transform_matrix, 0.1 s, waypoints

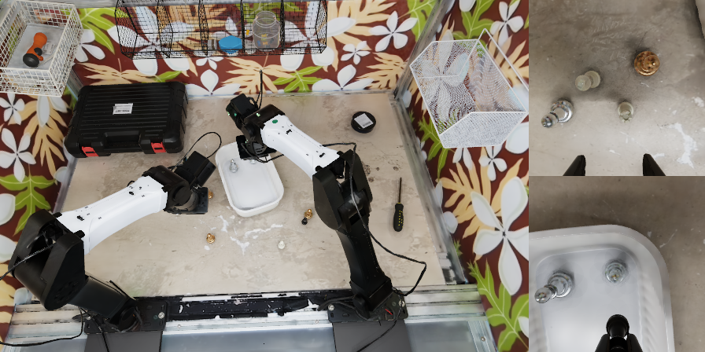R 425 -36 106, 33 6 -94, 19 -98 0, 13. L 274 142 84, 30 4 -95, -2 -100 -5, 39. Camera -111 -48 899, 50 -1 -87, -4 -100 -1
right matrix: 0.924 0.187 0.333 0.425 0.177 -0.982 0.060 -0.036 0.338 0.004 -0.941 0.106; gripper: 0.013
left matrix: 0.955 -0.020 0.295 0.274 -0.034 -0.998 0.043 0.142 0.294 -0.051 -0.954 0.084; gripper: 0.039

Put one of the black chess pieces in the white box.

right matrix: 0.926 0.206 0.317 0.423 0.195 -0.979 0.068 -0.034 0.324 -0.001 -0.946 0.111; gripper: 0.000
left matrix: 0.945 -0.042 0.323 0.274 -0.044 -0.999 0.001 0.133 0.323 -0.015 -0.946 0.089; gripper: 0.040
